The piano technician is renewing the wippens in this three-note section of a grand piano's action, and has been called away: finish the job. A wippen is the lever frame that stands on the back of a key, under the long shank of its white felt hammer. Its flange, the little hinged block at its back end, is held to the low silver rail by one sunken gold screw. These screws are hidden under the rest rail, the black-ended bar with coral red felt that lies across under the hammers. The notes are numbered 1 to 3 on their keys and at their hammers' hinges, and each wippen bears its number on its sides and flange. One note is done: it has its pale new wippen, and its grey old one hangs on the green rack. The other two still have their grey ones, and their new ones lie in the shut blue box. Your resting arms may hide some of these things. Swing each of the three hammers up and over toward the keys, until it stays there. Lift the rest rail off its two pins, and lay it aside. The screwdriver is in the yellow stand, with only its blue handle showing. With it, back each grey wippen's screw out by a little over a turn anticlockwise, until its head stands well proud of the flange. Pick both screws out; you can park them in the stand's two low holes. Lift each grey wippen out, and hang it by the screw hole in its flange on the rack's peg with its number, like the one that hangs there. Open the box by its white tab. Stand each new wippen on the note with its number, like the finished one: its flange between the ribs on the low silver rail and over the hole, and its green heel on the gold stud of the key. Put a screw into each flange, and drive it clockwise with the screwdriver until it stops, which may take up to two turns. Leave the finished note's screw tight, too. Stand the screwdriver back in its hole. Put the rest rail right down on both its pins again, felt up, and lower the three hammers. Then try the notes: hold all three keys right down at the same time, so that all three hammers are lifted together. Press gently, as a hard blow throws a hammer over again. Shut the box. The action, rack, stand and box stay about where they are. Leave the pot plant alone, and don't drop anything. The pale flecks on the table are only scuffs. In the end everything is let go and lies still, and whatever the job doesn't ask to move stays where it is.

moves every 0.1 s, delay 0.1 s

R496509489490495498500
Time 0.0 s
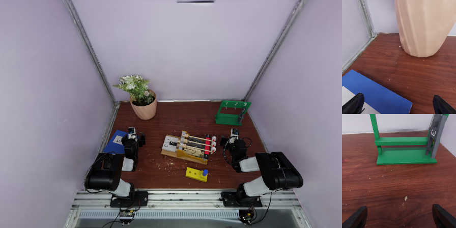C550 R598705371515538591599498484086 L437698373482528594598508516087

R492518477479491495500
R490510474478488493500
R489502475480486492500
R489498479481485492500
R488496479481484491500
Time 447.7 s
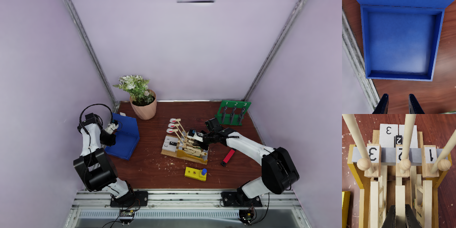C550 R533696352440578517523497597009 L409688351506598518596500471024

R496508503
R497508503497501499492
R498507504
R498506504
R498504504
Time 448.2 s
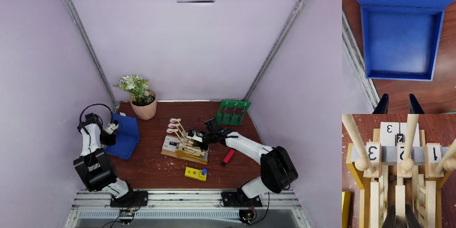C550 R533697352440578516523498597009 L409688351506598518596500471024

R498504504
R498504504
R498502504
R497499504
R498497503
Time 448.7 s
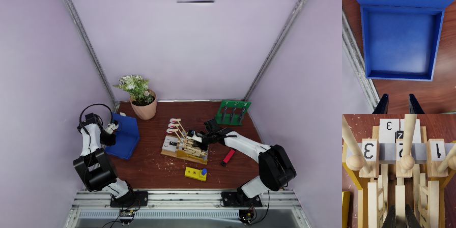C550 R533698352441579514524500597009 L409688351506598518596500471024

R498498502
R499498502
R499499501
hold
hold
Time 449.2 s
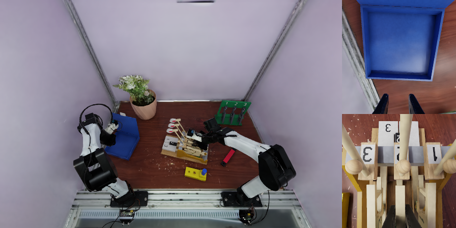C550 R533698353440579515524500597009 L409688351506598518596500471024

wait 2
R501502501501500499492
R501504502501501498492
R501505502
R501506501
R501506500
R501506498500501498492
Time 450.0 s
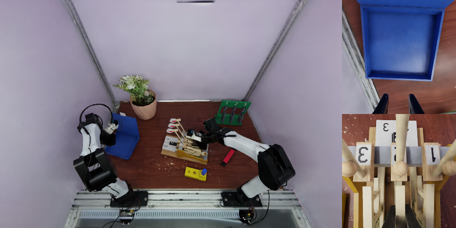C550 R532698354441579517525498597009 L409688351506598518596500471024

R501506497
R502506497
R503506497
R503506497
R503505497
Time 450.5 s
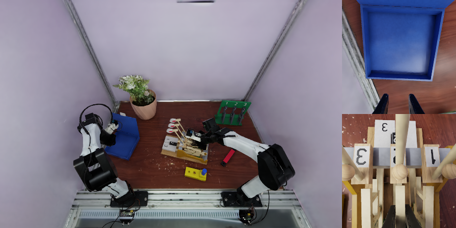C550 R532699354442580518525497597009 L409688351506598518596500471024

R503505497
R502503498
R502503498
R502502498
R502502498
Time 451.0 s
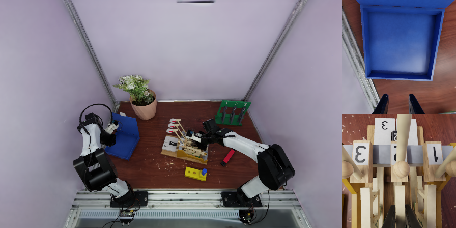C550 R532699354442580518525497597009 L409688351506598518596500471024

R502502498
R501502498
R501502498
R502502498
R501502498
R501502498
R501501498
R501501498
R502502498
R502503497
R502504497
R502505497498499499492
R502506497497500499492
R501506497497499499492
R501506497497499499492
R501506497497499499492
R500506497497499499492
R500506496497499499492
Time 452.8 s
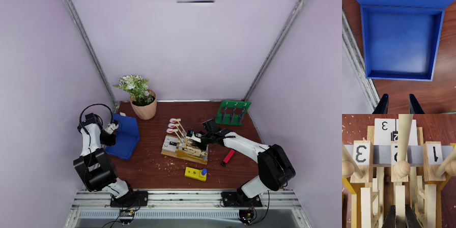C550 R532700353442580518525497597009 L409688351506598518596500471024

R499503499
R500502500
R500502500
R500502500
R500502500
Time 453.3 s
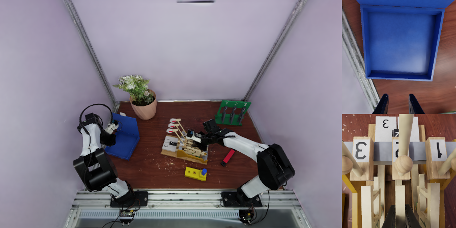C550 R533700353442580516525499597009 L409688351506598518596500471024

R500502500
R500502500
R501502500
R500502500
R500502500
R500502500
R500503500
R500504501499500498492
R500505501
R500506501
R500506500
R500506500
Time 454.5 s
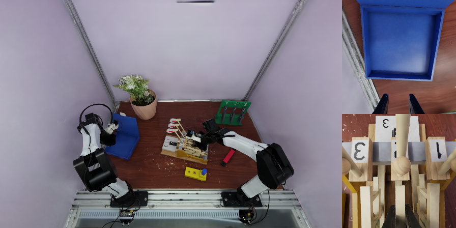C550 R533700353442580515525500597009 L409688351506598518596500471024

R500506500
R500506500
R500506500
R501506500
R500506500
R500506500
R501506500
R501506500
R500506500
R500506500
R501506500
R500504500
R500502500
R500502500
R500503500
R500503500
R500502500
R500502500
R500503500
R500502500
R500502500
R500502500
R500502500
R500502500
R500502500
R500502500
R501502500501500499505
R501502500
R501503500501500499507
R500502500
R501502500501500499509
R500502500
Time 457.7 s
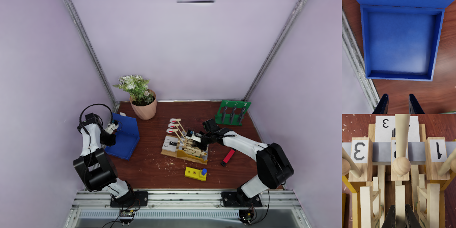C550 R533700353442580515525500597010 L409688351506598518596500471024

R500502500501500500514
R500502500
R499497501501500501495
R495485506504499504488
R494483506504499505493
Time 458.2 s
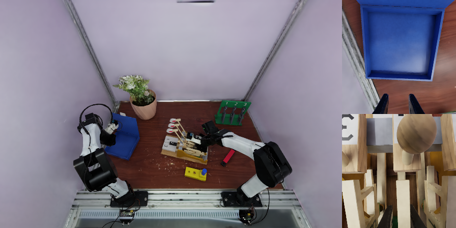C550 R534705352446583513526502597015 L409688351506598518596500471024

R494484506504499505500
R494484506504500504500
R494484506504500504500
R495487505503500504500
R497493503502500503500
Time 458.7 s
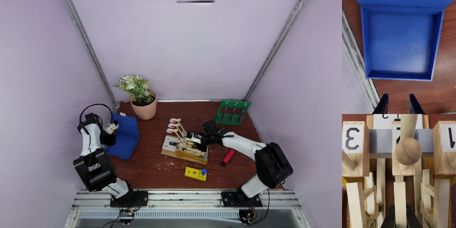C550 R533702353445582515525499597012 L409688351506598518596500471024

hold
hold
R501502500500500500505
R501502500499500499505
R501503500499500499507
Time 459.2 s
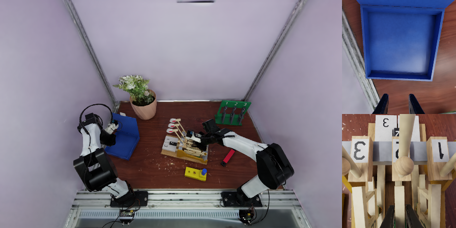C550 R532701353443580516525498597014 L409688351506598518596500471024

R501503500499500499505
R501503500
R501502499
R501502499
R501502499
R501502499
R501502500
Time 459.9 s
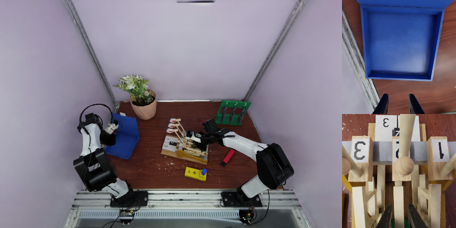C550 R532701353443580516525499597020 L409688351506598518596500471024

R501502500
hold
hold
hold
hold
hold
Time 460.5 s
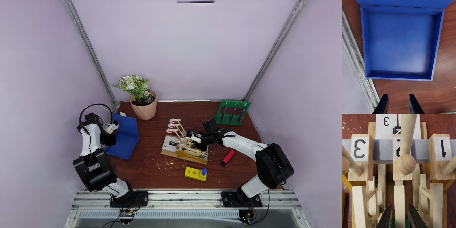C550 R533701353443581515525499597020 L409688351506598518596500471024

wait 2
R500497500501500501500
R500494500502500501500
R500486500504500502500
R500479500507500503500
R500471500509500505500
R500466500510501505500
R501475500508501504500
R501486499505500502500
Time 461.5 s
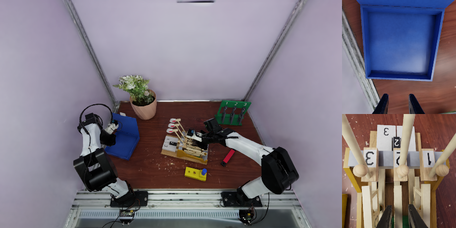C550 R532694353440577520525494597020 L409688351506598518596500471024

R501494499
R501496499
R501496500
R501496499
R501496499
R501497499
hold
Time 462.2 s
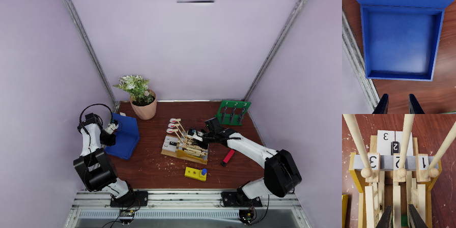C550 R532692353439576522525492596020 L409688351506598518596500471024

R501502499
R501503500
hold
hold
hold
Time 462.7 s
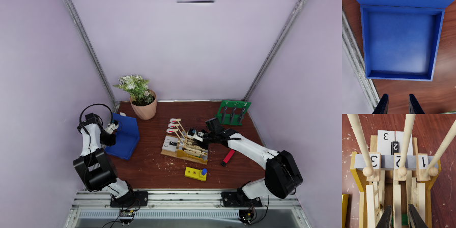C550 R533692353439576523525491596020 L409688351506598518596500471024

R509497480490502490500
R519494459480503481500
R519485447478503474500
R517478444480503471500
R512492442484504468500
R511508441487505466500
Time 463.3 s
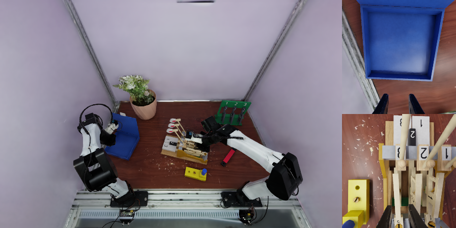C550 R534686341456589511523499597020 L409688351506598518596500471024

R508533444490506467506
R505548451493506469506
R506560456494506472500
R509566456493506473500
R509545473496507482500
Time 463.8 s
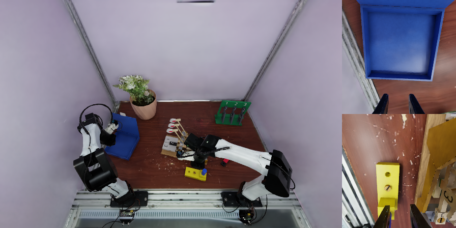C550 R532699319490599501519501598025 L409688351506598518596500471024

R506522489499507490500
R503505500501506496500
R503501502500504497500
R504501501499504497500
R505501500499503497500
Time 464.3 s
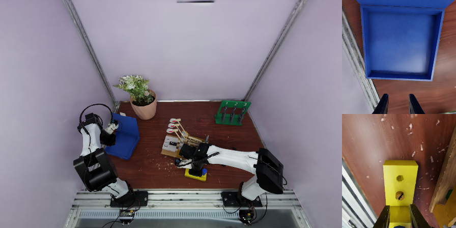C550 R532707314499600500522500598025 L409688351506598518596500471024

R504501499499502497500
R504501499499501497500
R503501499
hold
hold
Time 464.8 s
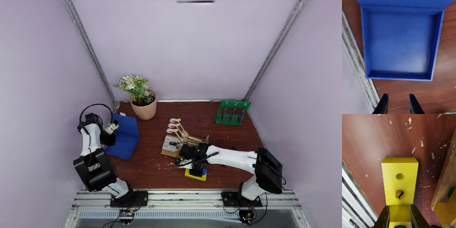C550 R533708314502600499524500597025 L409688351506598518596500471024

hold
hold
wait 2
R498504501500500501500
R496508503501501502500
R497512503
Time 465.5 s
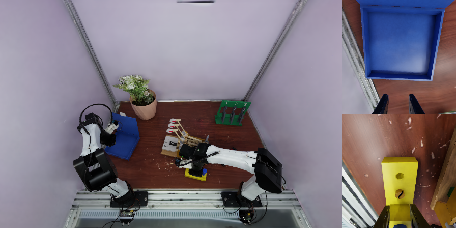C550 R533707314502600499524500597025 L409688351506598518596500471024

R498516503
R502519500500501500500
R505520498499501498500
R504515498
R503511499
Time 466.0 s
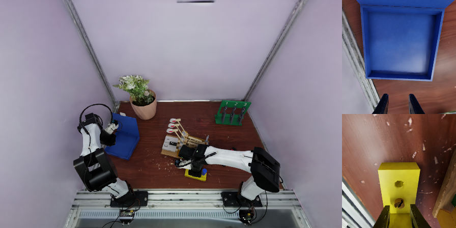C550 R533712314502600499525500597025 L409688351506598518596500471024

R502507500
R502506499
R503506499
R504506499
R503505499
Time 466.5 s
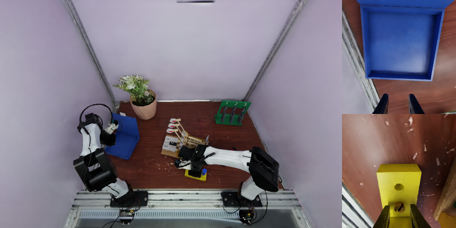C550 R533713314502600499525500597025 L409688351506598518596500471024

R501503500
hold
R500500500500500501492
R501500500500500500492
R501500500500500500486
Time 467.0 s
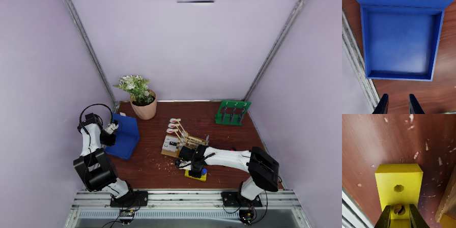C550 R533714314502600499525500597020 L409688351506598518596500471024

R500499500500500500488
R500499500500500500490
R500499500500500500491
R500499500500500500495
R500499500500500500495
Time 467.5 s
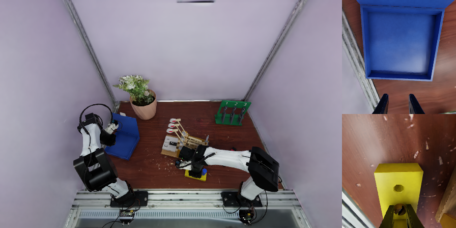C550 R534714314502600499525500597014 L409688351506598518596500471024

R500492499501500503495
R501485499503500506490
R501479499504500508490
R501473499506500510490
R500480500504500507490
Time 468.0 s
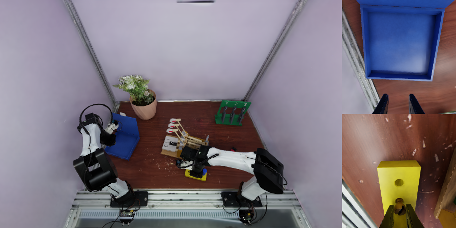C550 R534711314497600502525499597014 L409688351506598518596500471024

R501489499502500504490
R502497499
R502499499
R502498499
R501498499
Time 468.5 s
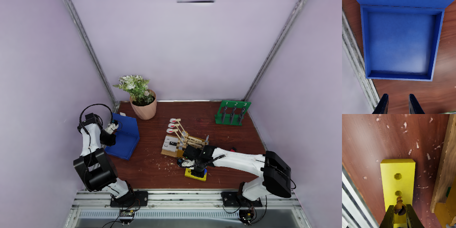C550 R534708314493600504526498597014 L409688351506598518596500471024

R501498499
R500497500
R500497500
hold
hold
hold
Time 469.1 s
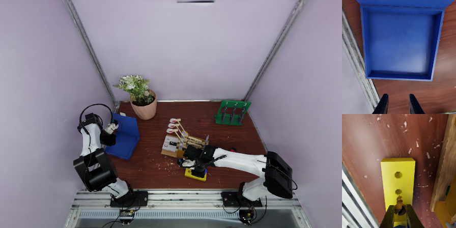C550 R534707314492600504526498597014 L409688351506598518596500471024

hold
R516477505497508494490
R532454510494516489490
R533437528494526491490
R530434538496531494490
R531454550497537496490
R530474558497541496490
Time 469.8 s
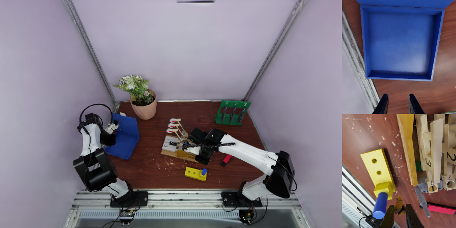C550 R542687326495600504551499586014 L409688351506598518596500471024

R528507559496540496490
R522528557497537497490
R515534537499526499490
R508531524501516500490
R503522511501508500490
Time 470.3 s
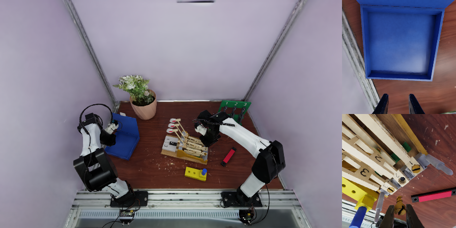C550 R553689347500600502585499553014 L409688351506598518596500471024

R501516504499504499490
R499511504498502498490
R499512503498502498490
R499512504498501498490
R499512504498501498490
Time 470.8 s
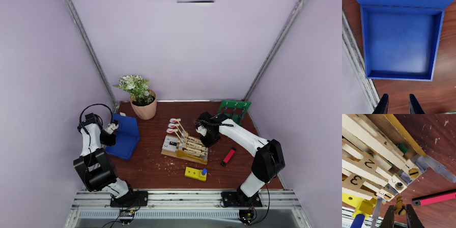C550 R554693347500600501587499550014 L409688351506598518596500471024

R499510504
R499510503
R500509503
R499508503
R499508503
R500507503
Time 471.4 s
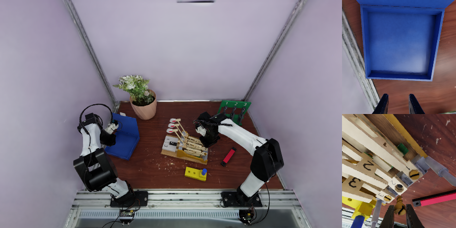C550 R554694347501600500587499550014 L409688351506598518596500471024

R500504502
hold
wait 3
R500502500
R501503500499500500490
R501505499498500499490
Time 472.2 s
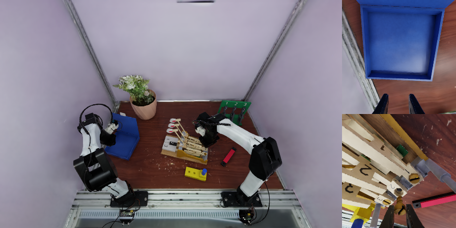C550 R554695348502600500587498549014 L409688351506598518596500471024

R502507498497500499490
R501508498497500498490
R501507498497500498490
R500507498497500499490
R500507499497500499490
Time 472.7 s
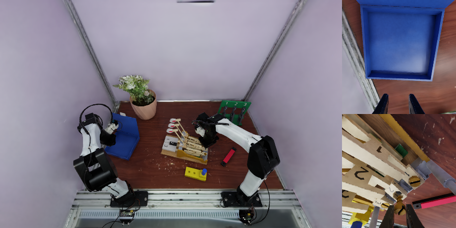C550 R554698348504600497587498549014 L409688351506598518596500471024

R500504499
R500502499
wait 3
R499500498
R499500497
R499501497499499500490
R499503497
R499504497498499499490
R499505498
R499507498497499498490
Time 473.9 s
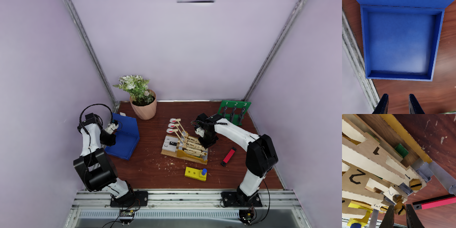C550 R554700348505600495587498549014 L409688351506598518596500471024

R499506498
R499504499
hold
hold
hold
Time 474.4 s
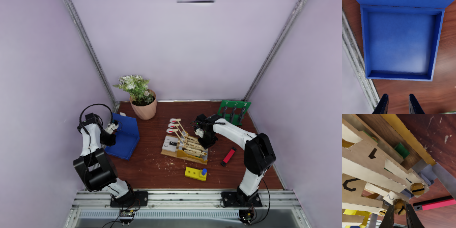C550 R554702348506600493587498549014 L409688351506598518596500471024

hold
R499500499
R498500499
R498500499
R497500499
R497500499
R497501499499499500490
R498500500
hold
R498498500
R498497500
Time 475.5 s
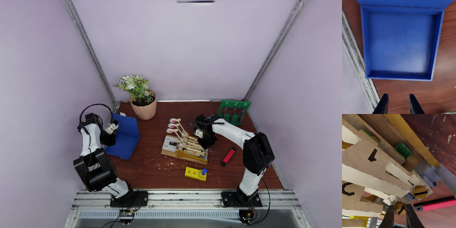C550 R554703348507599492587498549014 L409688351506598518596500471024

R499498500
hold
hold
hold
R499500499
